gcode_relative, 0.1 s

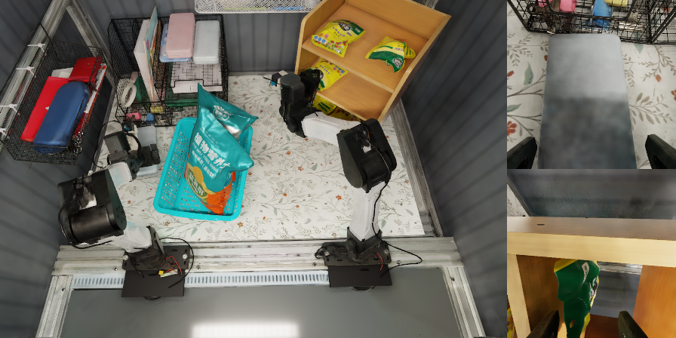R 520 -205 210, 83 -53 -15, 13 -8 99, 47. L 354 390 51, 69 9 -72, 14 -99 1, 89. Camera -186 -5 936, 46 1 -89, -2 -100 -2

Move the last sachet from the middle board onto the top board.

T1 G91 G1 X0.0 Y0.0 Z0.0 A0.0 B0.0 C0.0 S46.5
T2 G91 G1 X0.0 Y0.0 Z0.0 A0.0 B0.0 C0.0 S89.8
